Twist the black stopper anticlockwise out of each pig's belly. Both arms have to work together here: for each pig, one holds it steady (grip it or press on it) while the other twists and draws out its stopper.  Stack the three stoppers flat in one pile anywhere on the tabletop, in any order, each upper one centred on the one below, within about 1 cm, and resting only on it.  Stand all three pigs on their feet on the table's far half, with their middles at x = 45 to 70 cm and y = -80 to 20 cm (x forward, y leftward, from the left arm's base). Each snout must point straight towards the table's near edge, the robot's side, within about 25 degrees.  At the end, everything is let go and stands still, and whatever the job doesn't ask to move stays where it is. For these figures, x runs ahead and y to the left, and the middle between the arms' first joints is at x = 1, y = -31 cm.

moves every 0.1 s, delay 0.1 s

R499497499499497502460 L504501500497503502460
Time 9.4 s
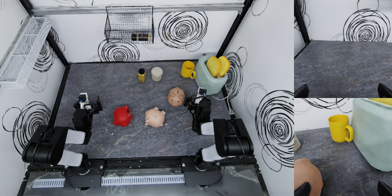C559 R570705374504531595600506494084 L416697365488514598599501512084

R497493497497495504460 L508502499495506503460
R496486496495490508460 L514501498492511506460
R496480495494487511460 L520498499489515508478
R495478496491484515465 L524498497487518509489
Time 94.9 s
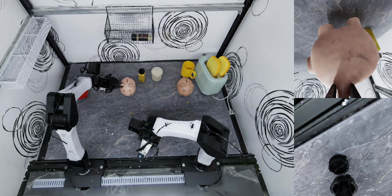C559 R503719306498600501410498543001 L459701389573561530487470594020

R505517497499501497500 L501506501502498500490
R506516496499501497500 L501507501502497500490
R508516496498501496500 L501506501502497500490
R509514495498501496500 L502501502503498500490
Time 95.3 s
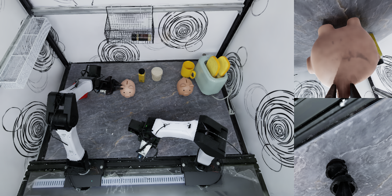C559 R502721306497600501410497544001 L459705388572562531485470594020

R508513495498500496500 L502499504503498500490
R509513495498500496500 L502499504503498500490
R509513495498500496500 L501499502503498500490
R509514495498500496500 L501499502
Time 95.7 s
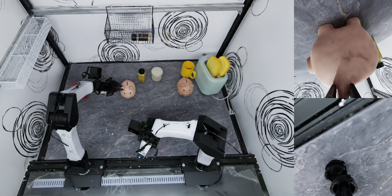C559 R502721306497600501410496544001 L459707389572561533484469594020

R510514495498500496500
R510514495498500496500
R510514495498500496500 L500499499
R509513495498500496500 L500498498
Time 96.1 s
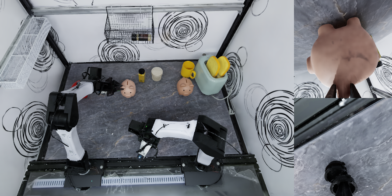C559 R502722306496600501410496544001 L460707389573560534483468593020

R509512495498500496500 L500498498
R509512495498500495500 L499499498
R509512495498500495500 L499499498
R510511495498500495500 L499499498
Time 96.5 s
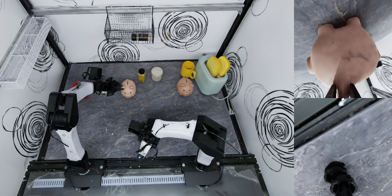C559 R502723306497600501410497544001 L460707389572560535483467593020

R508509495498500496500 L499499499
R505505497 L499499499
R503502498 L499499499
R503502498 L499499499
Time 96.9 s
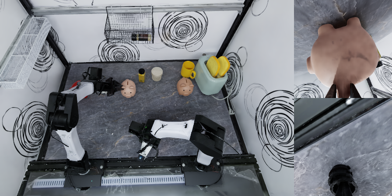C559 R503724306500600500410500544001 L460707389572561535483467593020

R503502498
R503503498
R502502498
R503502498
